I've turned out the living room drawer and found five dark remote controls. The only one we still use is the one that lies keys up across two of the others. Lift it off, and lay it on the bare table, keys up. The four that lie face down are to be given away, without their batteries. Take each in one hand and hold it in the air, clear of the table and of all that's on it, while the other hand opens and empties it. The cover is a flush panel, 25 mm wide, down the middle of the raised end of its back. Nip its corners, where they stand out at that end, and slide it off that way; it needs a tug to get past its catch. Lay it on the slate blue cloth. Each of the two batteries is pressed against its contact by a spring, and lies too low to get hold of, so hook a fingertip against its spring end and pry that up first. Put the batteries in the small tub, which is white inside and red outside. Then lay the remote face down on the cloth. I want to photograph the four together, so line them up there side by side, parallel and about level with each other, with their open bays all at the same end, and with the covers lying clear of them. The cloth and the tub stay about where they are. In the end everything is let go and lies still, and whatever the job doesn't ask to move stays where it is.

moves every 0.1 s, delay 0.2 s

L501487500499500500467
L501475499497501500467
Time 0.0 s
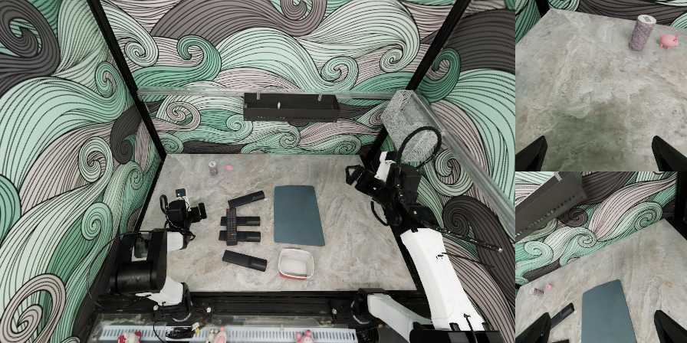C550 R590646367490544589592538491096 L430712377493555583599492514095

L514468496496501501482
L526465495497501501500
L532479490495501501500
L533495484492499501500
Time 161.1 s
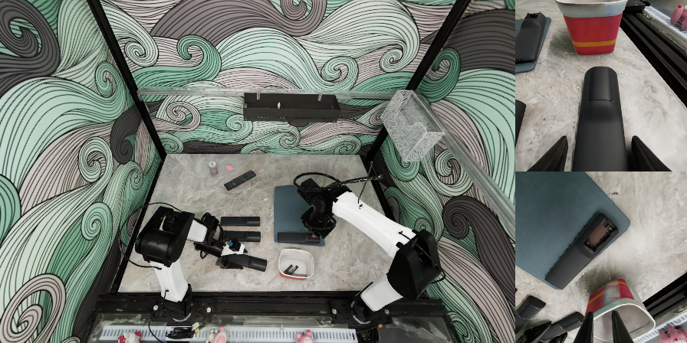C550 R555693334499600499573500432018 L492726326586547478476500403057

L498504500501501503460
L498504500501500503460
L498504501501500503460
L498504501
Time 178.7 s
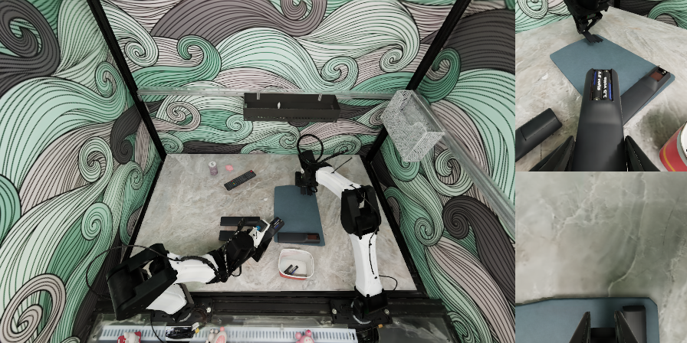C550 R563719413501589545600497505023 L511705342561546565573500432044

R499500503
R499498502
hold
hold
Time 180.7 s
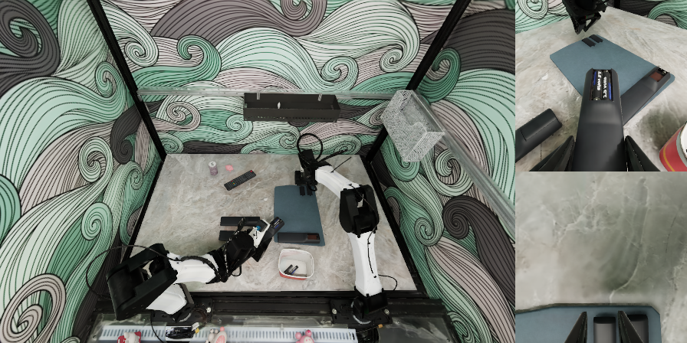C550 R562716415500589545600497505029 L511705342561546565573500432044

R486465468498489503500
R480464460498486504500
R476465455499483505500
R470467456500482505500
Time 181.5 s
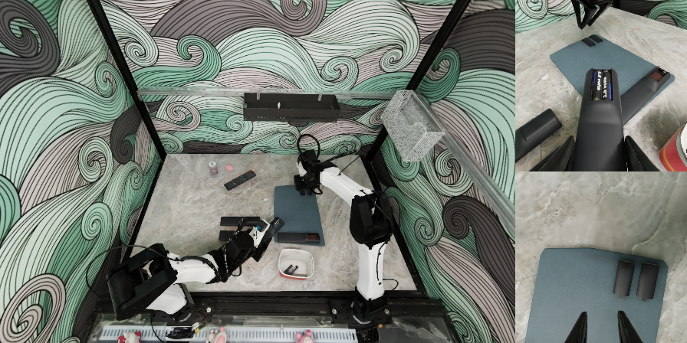C550 R555706397486592538596504527029 L511705342561546565573500432044

R478478464499485504500
R475478455498483504500
R479478465499486504500
R479477464499486504500
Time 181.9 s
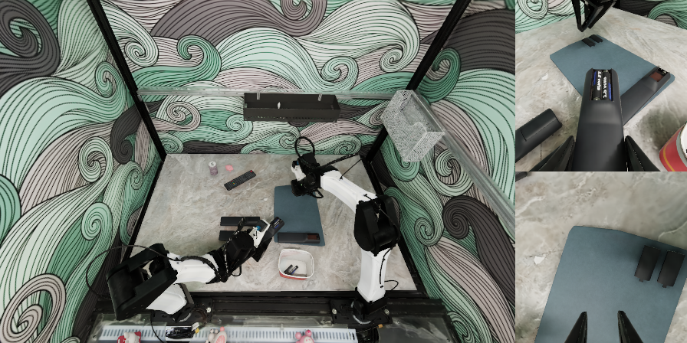C550 R549703389479592533592507539029 L511705342561546565573500432044

R479479461497486504500
R477481452496483504500
R481482461497486503500
R481481460497486503500
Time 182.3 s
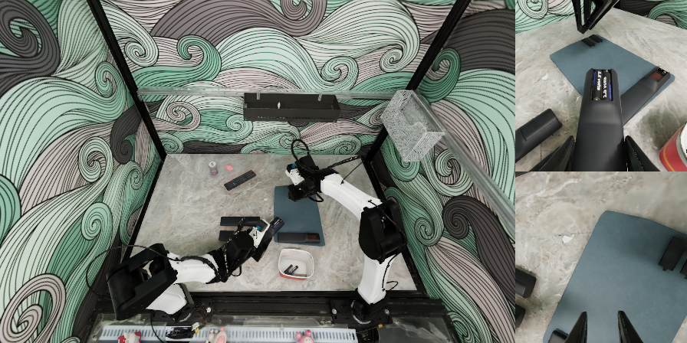C550 R543700381472592528586511551029 L511705342561546565573500432044

R481482458496486503500
R478482451495483503500
R483483459496487503500
R484483459495486503500
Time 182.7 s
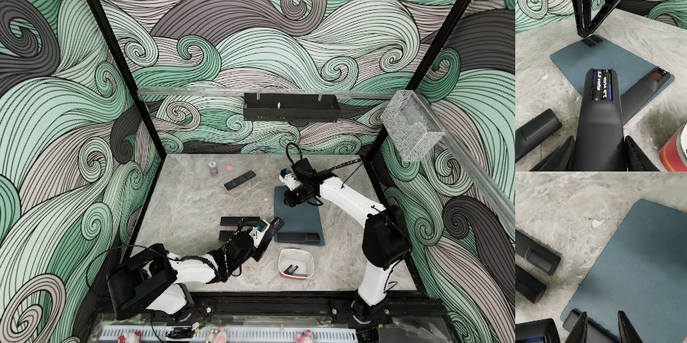C550 R537697372466592522578514561029 L511705342561546565573500432044

R486485459495487503500
R485486457495486502500
R485485458495487502500
R490486467496490502500
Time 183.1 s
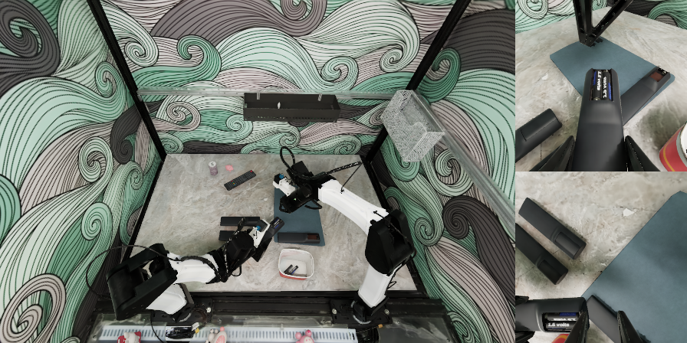C550 R532695364462592514570518570029 L511705342561546565573500432044

R494492473497492502500
R496497477497494502500
R495499478497494502500
R494498480498494502500
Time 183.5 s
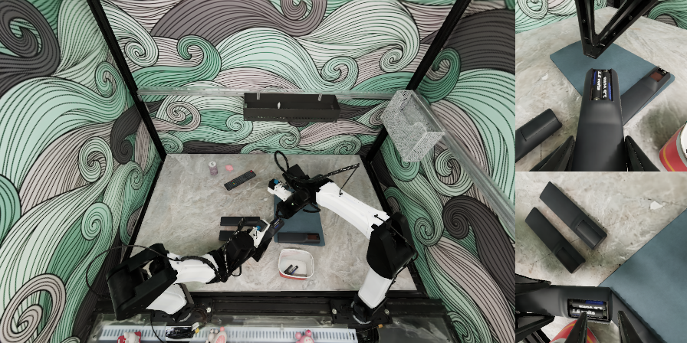C550 R529695358461592509564520574029 L511705342561546565573500432044

R493496483499495502500
R494497483500495502500
R494497484500495503500
R495497484499495503500
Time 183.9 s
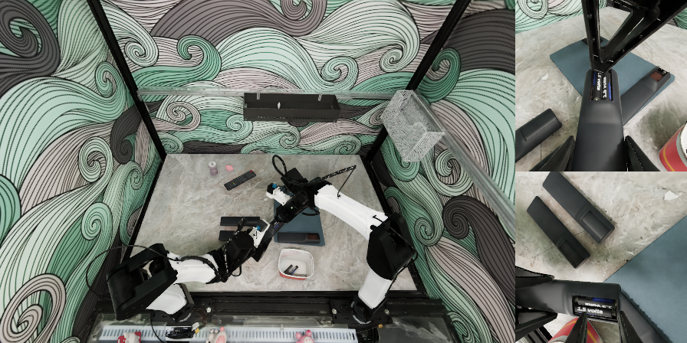C550 R528697355461592506562521576029 L511705342561546565573500432044

R495493488500496503500
R495490490501497503500
R496490490500497503500
R497491490500497503500
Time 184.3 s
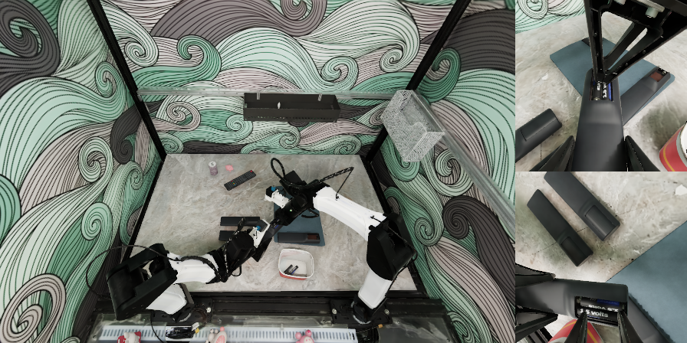C550 R527698354461592504560522577029 L511705342561546565573500432044

R497491490500498502500
R498491490500498502500
R498492491
R499494493
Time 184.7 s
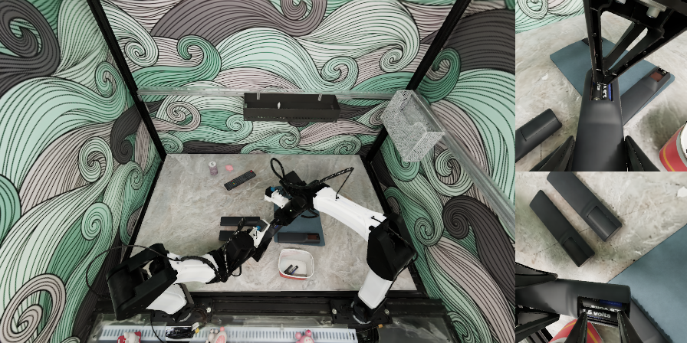C550 R527698353460592504559522578029 L511705342561546565573500432044

R501498496
R501502497
R502503498
R501502498
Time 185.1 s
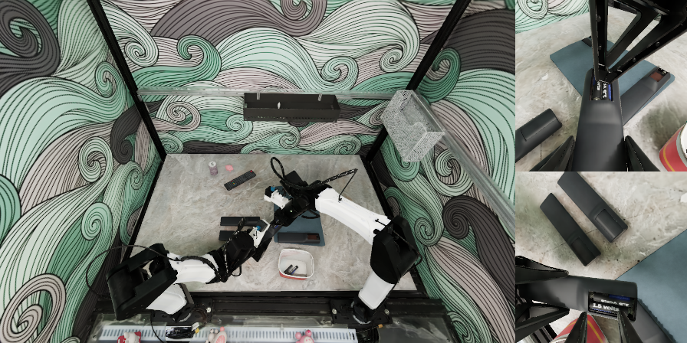C550 R526696352458591504558523578029 L511705342561546565573500432044

R501502499
hold
hold
hold
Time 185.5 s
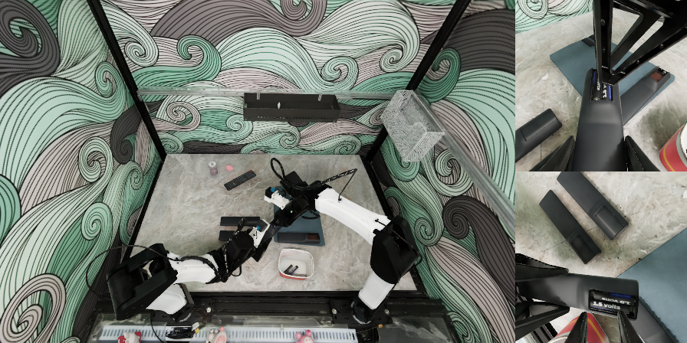C550 R527696352459591504558523578029 L511705342561546565573500432044

R500503499500500500519
R501506498500500500519
R501510499500500500510
R498510501
R496506504503500502500
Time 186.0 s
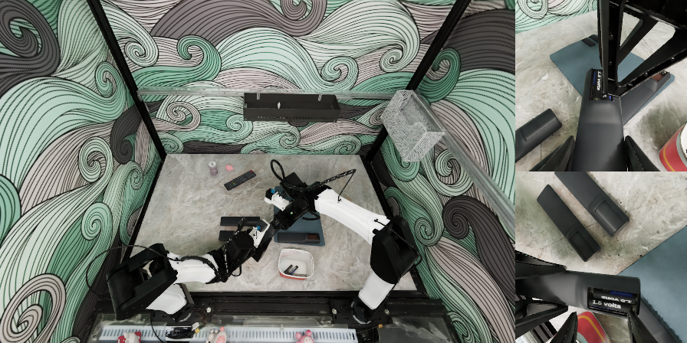C550 R528698350461592502558524578047 L511705342561546565573500432044

R496505505503500502500
R497504506502500502500 L501496501
R498505506 L501495501
R499506507 L502494501
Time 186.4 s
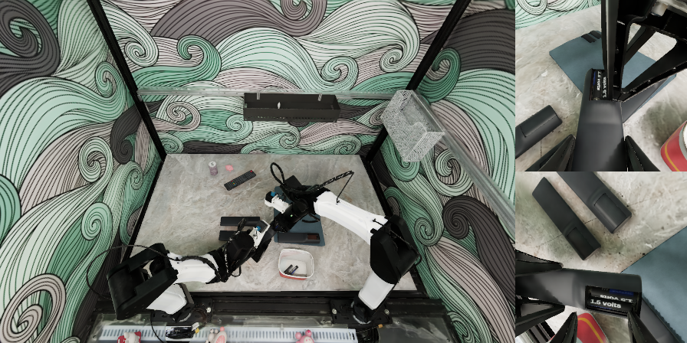C550 R527701350460592502558524578047 L510706341560548564573501432044

R500506508 L502494501501500497490
R501505509 L502493501502500497490
R501505509504500499500 L503493501502501497490
R501506509505500498500 L503493501502501497490
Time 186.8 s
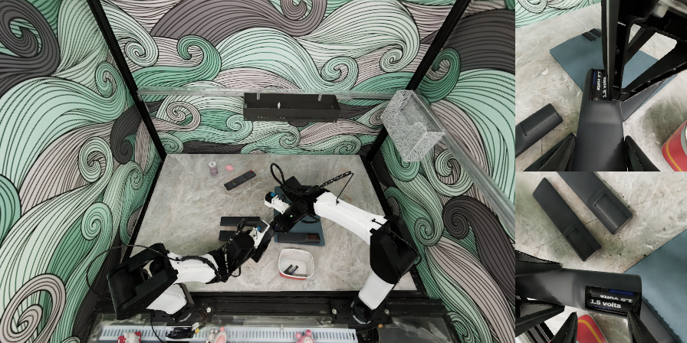C550 R527701350459591502557524578047 L510707341559549564573501432044

R501506510506501496500 L503493501502501497490
R503507511507501495500 L503493500501501497490
R504507511506501495500 L503493501502500497490
R504506510505502496500 L503493500502501497490
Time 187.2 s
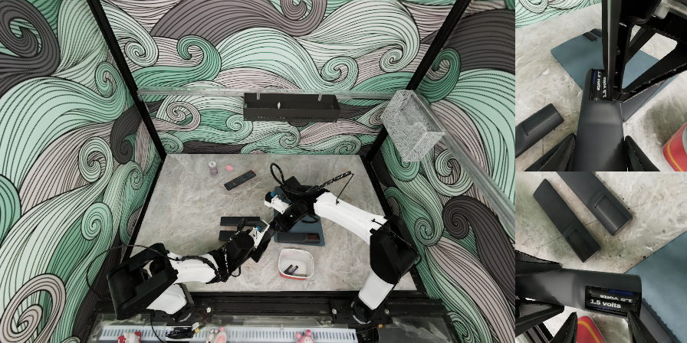C550 R527701350460591503557523579047 L510707342559549565573501432044

R504506510505502496500 L503493500502501497490
R503506510504502497500 L503493500501501497490
R504506510504502497500 L503494500501501497490
R504506510504502497500 L503494500501501497490
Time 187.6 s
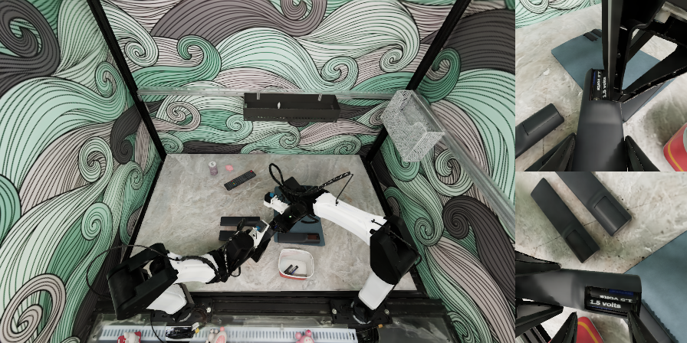C550 R527701350461592504557521579047 L509707342559548565574501432044

R503506508503501498500 L504494500
R501505504 L503494500
R499504500 L503494500
R499504499 L503494500
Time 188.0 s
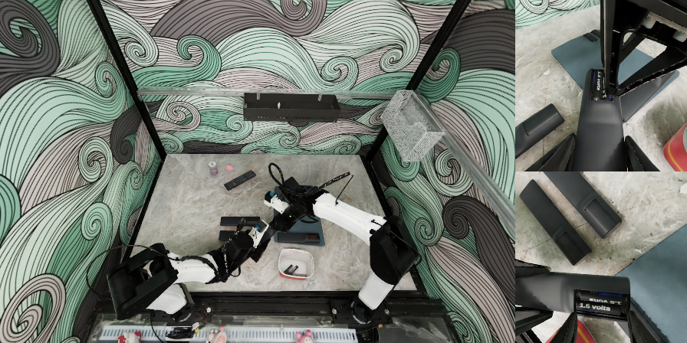C550 R528702352463592509559516579047 L509707342559548565574501432044

R499504499 L504494500
R499503499 L504494500
R500503500 L504494500
R500503500 L504494500
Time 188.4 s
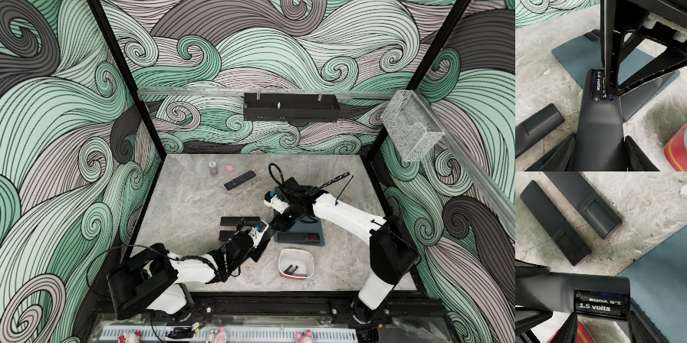C550 R527702352463592509558516580047 L509707342559548565574501432044

R500503500 L504494500
R500503500 L504494500
L504493500
L504493501
L504493501
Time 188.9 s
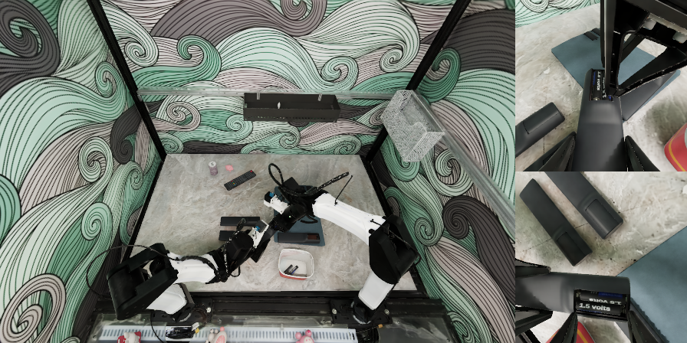C550 R527702352463592508558516580047 L509707342559549565574501432044

R500496500498501501500 L504493501
R499490500497501502500 L504493501
R496485498495501503500 L504493501502500498490
R493480496494501505500 L504493501
R493485496495500505500 L503495501
R494489494496500504500 L498503503
R494494494497500503500 L498505503
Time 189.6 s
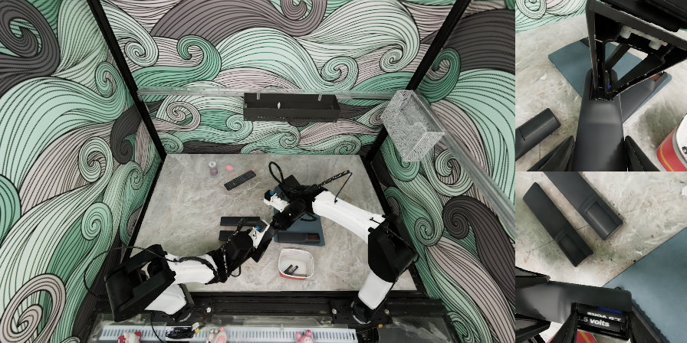C550 R527701353462592506558519579047 L511704341562545564572499431044

R495496495497500503500 L497505503
R495498495497500503500 L497505503
R495500495498500503500 L498505503
R496502495497500503500 L498504502
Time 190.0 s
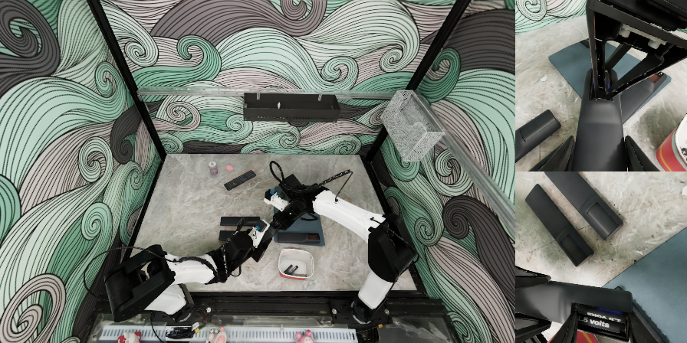C550 R527701353461592506558520579047 L511704341562545564572500431044

R497503495497500502500 L499503502
R498501496497500502500 L498501502
R500500496497500502500
R500500496499500500500
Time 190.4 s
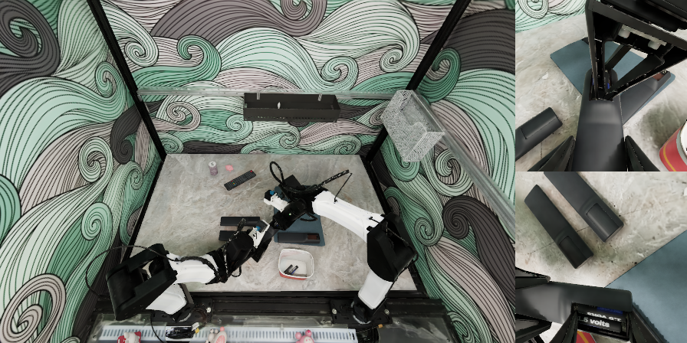C550 R527702354460592506558520579047 L510705342560546565573501432044

R500500496500500499500
R500500497502500497500
R502500499503501495500
R502500498502500496500
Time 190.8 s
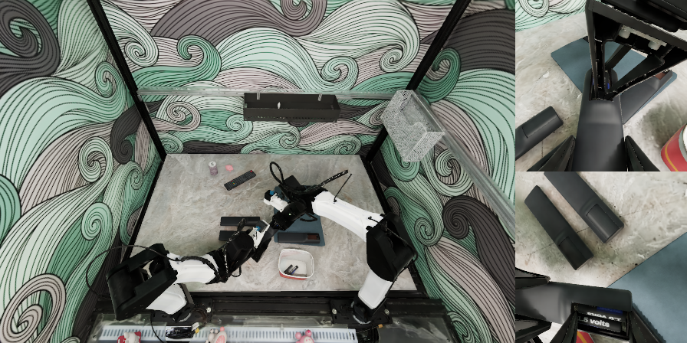C550 R526703354459591506558521579047 L510706342560547565573501432044

R502500498502501496500 L501498501
R502499498501501497500 L501497501
R502499498501501497500 L501498501
R502499498 L501497501
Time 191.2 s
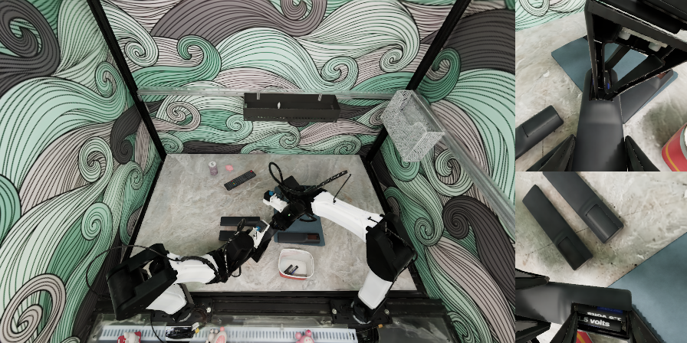C550 R526703354461592507558519579047 L510706342559547565574501432044

R502499498 L501497501
R503499498 L501497501
R502499498 L502497501
R503499499 L502497501
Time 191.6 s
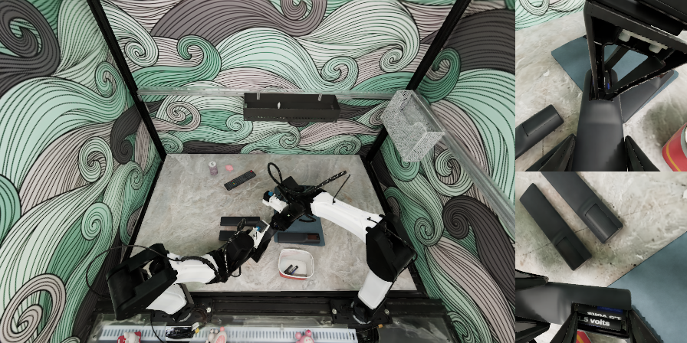C550 R526703354462592508558517580047 L510706342559548565574501432044

R503498499 L502496501
R502498498 L502496501
R502498498 L501496501
R502498499 L501496501
R502498499 L501496501
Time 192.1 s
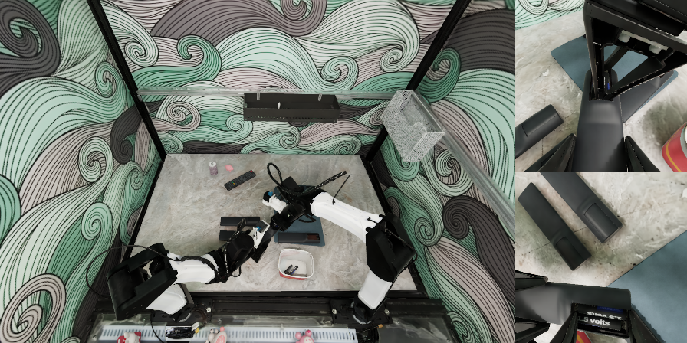C550 R526703353463592508558517579047 L510706341559548565573501432044

R502498499 L501496501
L501497501
L500497501
L500497501
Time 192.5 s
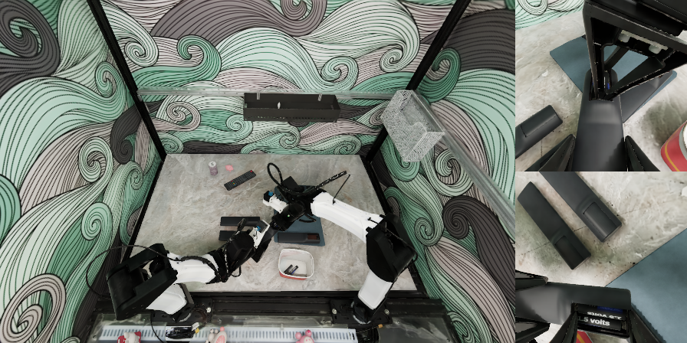C550 R527703353463593508559516579047 L510706341560548564573501432044

L500497501
R501494500500500502500 L500498501
R501488501501500504500 L500497501
R501482499501500506500 L500498501
R500477497500499509500
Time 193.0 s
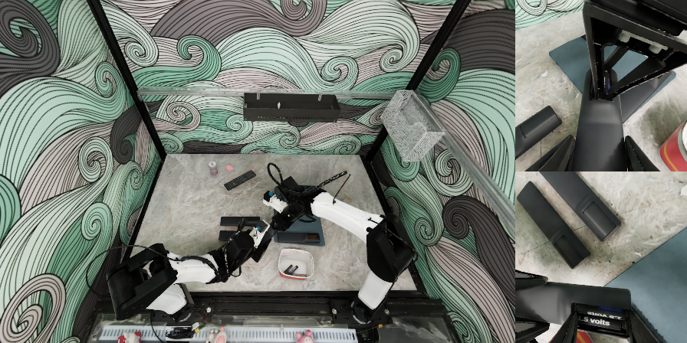C550 R527702353463593509559516579047 L511706341560547564573501431044

R499480494499499508500 L498502499
R495484491497498507500 L496507498
R493488488496497506500 L494512497497500504490
R492490488496497506500 L493513497497500504490
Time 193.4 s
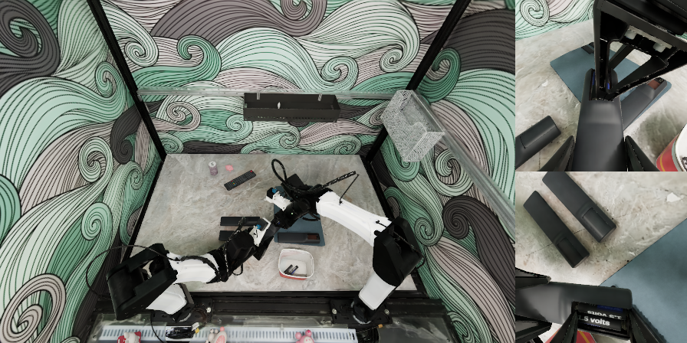C550 R529698354461591511560516578047 L512702343562542566573499431044

R492492489495497506500 L493513497497500504490
R491494489495497506500 L493513497497500504490
R491494490496497506500 L494512497497500504490
R491493490496497506500 L493512497497499504490
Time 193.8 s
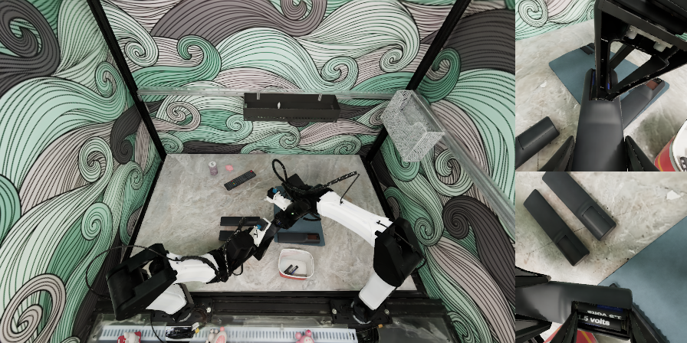C550 R529698353462592510560516578047 L513702342563542565572499431044

R490493490496497506500 L493512497497499504490
R490493491496497506500 L493512497498499504490
R491493491496497506500 L494512498498499504490
R491493492497497506500 L494511498498499504490
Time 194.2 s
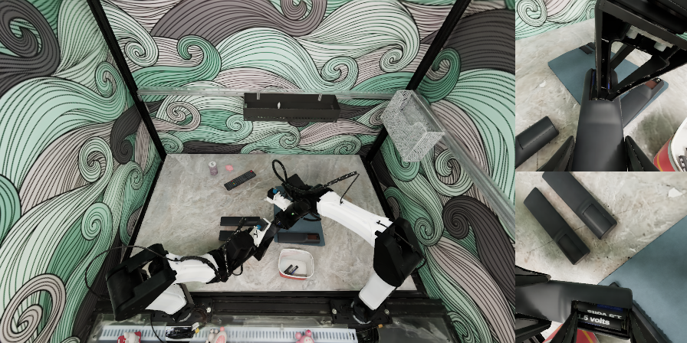C550 R529698353462592510560517578047 L512702342563542565572499430044

R491493493497498506500 L495510499498499504490
R491493493497498506500 L495510499498499504490
R491493494498498506500 L496510500498499504490
R491494494498498505500 L496509499498499504490
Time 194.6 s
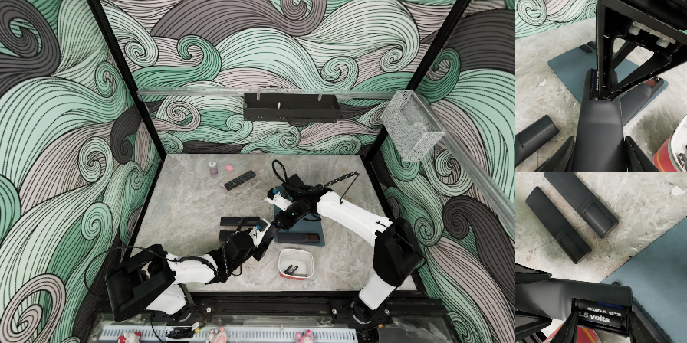C550 R529698352461592509560518578047 L512702342563543565572499430044

R492494494498498505500 L496509499498499504490
R492494494498498505500 L496509499498499503490
R492494495498498505500 L496509500498499503490
R492494495499498504500 L496509500498499503490
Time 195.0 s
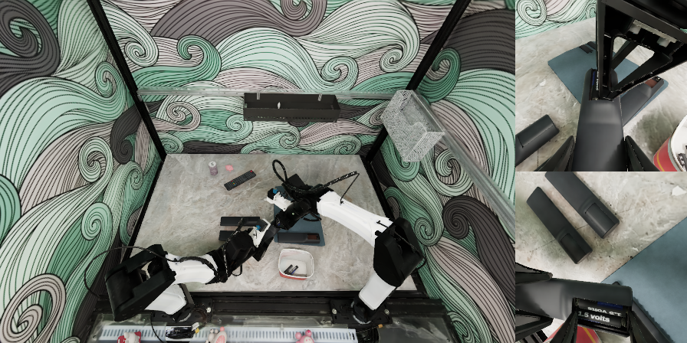C550 R529698352461592508560519578047 L512702342563543565572499430044

R493495495499498504500 L496509499498499503490
R493495495499498504500 L496509500498499503490
R493495495499498504500 L496509500498499503490
R493495495499498504500 L496509500498499503490
R493495495499498503500 L496509500498499503490
R493495495499498503500 L497509500498499503490
R493495495499498503500 L496509500498499503490
R493495495499498503500 L496509500498499503490
R493495495499498503500 L496509500498499503490
R493495495499498503500 L497508500498499503490
R500494503499501504500 L497508500498499503490
R506493510500504504500 L497508500498499503490
R507487511501504504500 L497508500498499503490
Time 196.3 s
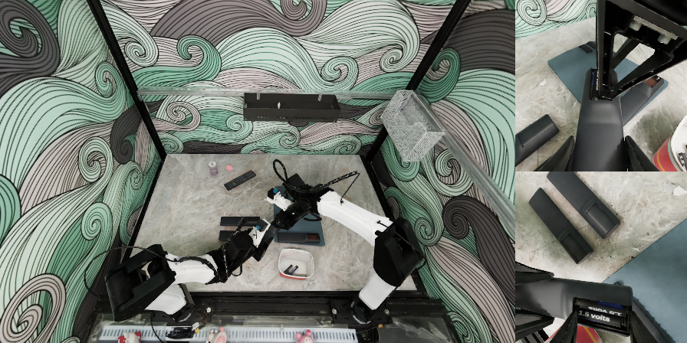C550 R529698352460591507560520578048 L512703341563543565572499430044

R508483511505504503500 L497508500498499503490
R507480509508503501500 L498505500
R509481513511503499500 L503497500
R507494512510503495500 L506490500502502495490
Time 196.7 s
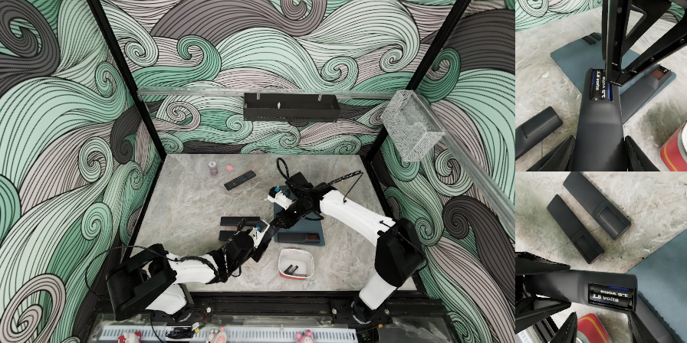C550 R527693350450586503556530577048 L509707341558549565574502432044

R505505510508502492500 L507489500502502495490
R506510512508502491500 L507490500502502495490
R509514516507504490500 L506490500502502495490
R512517520507505489500 L506491500502502496490
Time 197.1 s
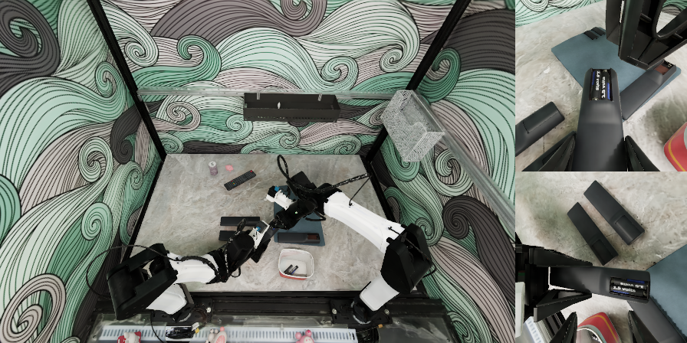C550 R524690347446584501551532580048 L509707341558549565574502433044

R512519520507505488500 L504494499501502497490
R513520520507505488500 L502497499
R514523522506506488500 L501498499
R515525524506506488500
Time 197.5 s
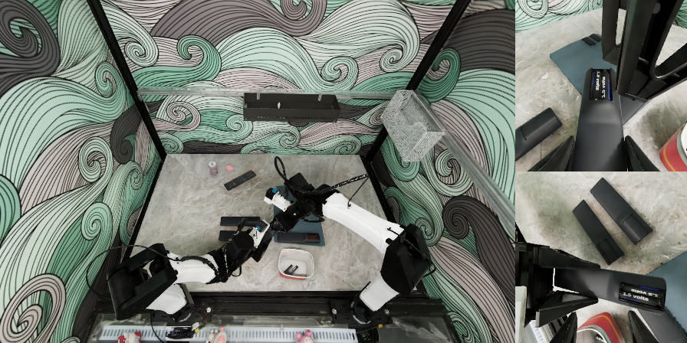C550 R523690345447585500550532580048 L511705341561546565573500431044

R515527524505506487500
R515525524506506488500
R515521524507506488500
R516517524508506489500
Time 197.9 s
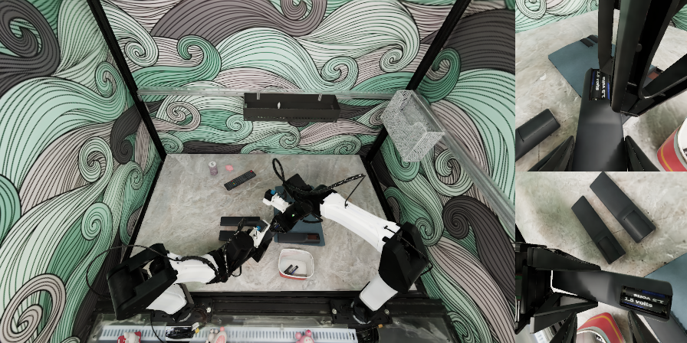C550 R523693345448585498551533580048 L511705341561546564572500431044

R516517524508506489500
R516517524508506489500
R515517524508506489500
R515515523508506489500
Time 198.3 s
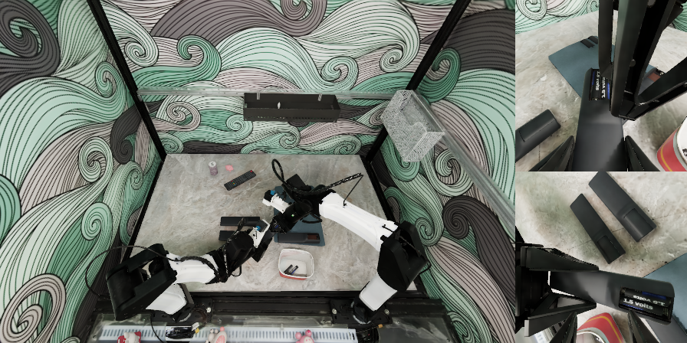C550 R523693345448586498551533580048 L511705341562545564572500431044

R514512521508505490500
R512507518508505492500
R510504515507504494500
R508502511506503495500
